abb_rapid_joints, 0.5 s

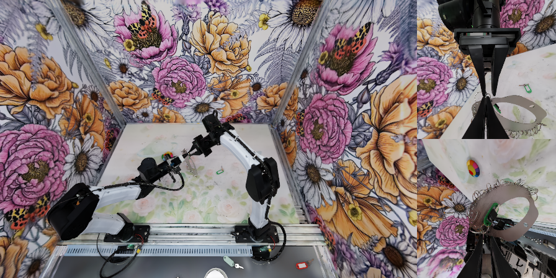R joints 30 106 99 -58 -42 78, 312 7 226, -5 74 -67, -63 -54 -56, 13. L joints -35 79 27 51 15 34, 302 37 220, 64 -77 -1, -64 -53 -56, 2. Camera -149 -83 875, 65 1 -76, 0 -100 0
T_ROB_R: MoveAbsJ [29.6,105.9,98.9,-57.9,-42.5,77.7], vmax, fine, tool0;
T_ROB_R: g_MoveTo 12.9;
T_ROB_L: MoveAbsJ [-35.2,78.6,26.9,51.2,14.9,34.3], vmax, fine, tool0;
T_ROB_L: g_MoveTo 2.1;

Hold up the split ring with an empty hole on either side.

T_ROB_R: MoveAbsJ [28.1,106.4,101.5,-60.6,-42.7,65.1], vmax, fine, tool0;
T_ROB_R: g_MoveTo 12.2;
T_ROB_L: MoveAbsJ [-35.1,78.1,27.3,49.5,15.3,35.1], vmax, fine, tool0;
T_ROB_L: g_MoveTo 0.0;
